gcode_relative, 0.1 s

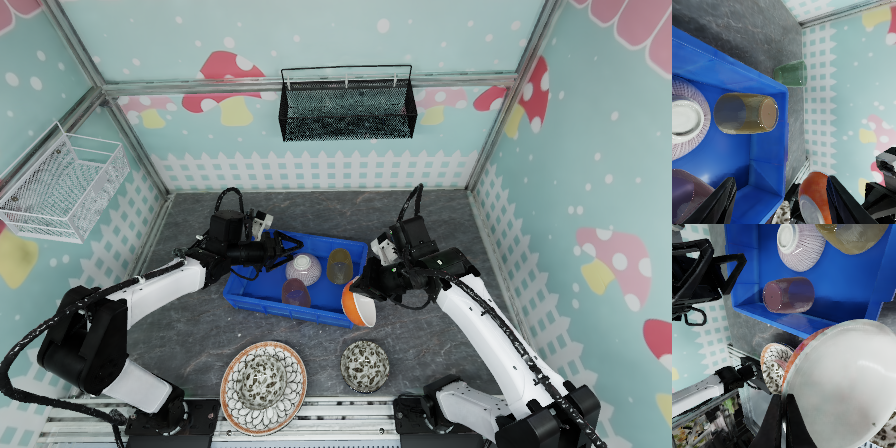R 212 -117 240, 19 68 -71, -8 -71 -70, 4. L 347 39 187, 33 -84 -43, -6 -47 88, 64. Camera -129 -76 880, 63 0 -77, -1 -100 -1

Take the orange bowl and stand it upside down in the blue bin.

T1 G91 G1 X12.3 Y1.1 Z4.1 A3.1 B0.9 C-0.5 S0.0
T2 G91 G1 X-2.4 Y0.4 Z4.4 A-2.5 B0.9 C0.0 S64.2
